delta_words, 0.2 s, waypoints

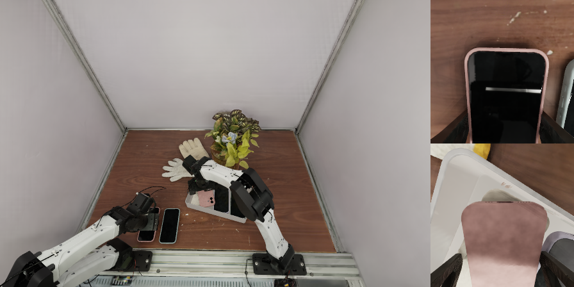R -75 845 421, -1 99 12, 98 -1 22, 88. L -322 862 267, 0 97 25, 100 -1 1, 74. Camera 880, -2 76 65, 100 2 0

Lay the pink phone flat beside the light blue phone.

R close 1 L up 1 near 2 tipaway 0 close 41
